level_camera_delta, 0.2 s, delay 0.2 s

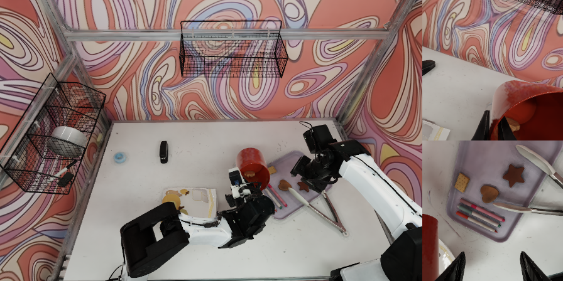R 295 714 417, -8 96 25, 79 21 -58, 62. L 82 697 427, -14 9 99, 95 -28 16, 11. Camera 890, -1 77 64, 100 1 0

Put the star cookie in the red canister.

R529545530499497487501 L500500500500500500490
